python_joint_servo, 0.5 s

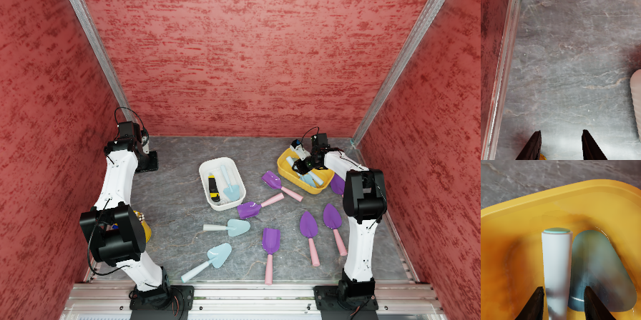R joints 4 128 97 -31 -18 -27, 527 -217 45, 43 32 -84, 59 -81 0, 34. L joints 14 97 92 -57 2 2, 402 393 196, 44 8 -89, 18 -98 0, 36. Camera -125 62 887, 63 -1 -78, 0 -100 2
right.servo_j([0.065, 2.228, 1.685, -0.534, -0.311, -0.473])
right.gripper.move(0.034)
left.servo_j([0.240, 1.695, 1.597, -1.001, 0.027, 0.043])
left.gripper.move(0.036)

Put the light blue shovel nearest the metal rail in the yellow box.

right.servo_j([0.198, 1.994, 1.727, -0.809, -0.356, -0.603])
right.gripper.move(0.035)
left.gripper.move(0.037)
